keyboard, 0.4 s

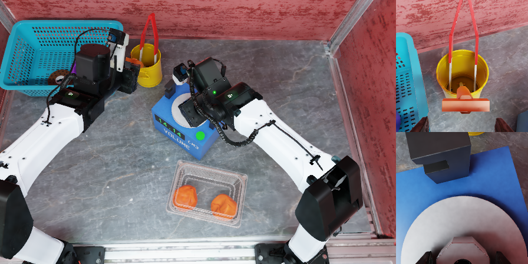R 21 697 371, -33 86 39, 76 0 65, 46. L -153 650 470, 25 53 81, 96 0 -30, 51. Camera 851, 5 92 39, 100 -6 0

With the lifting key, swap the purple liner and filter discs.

R> d7 r22 s10 k2 l2 x1
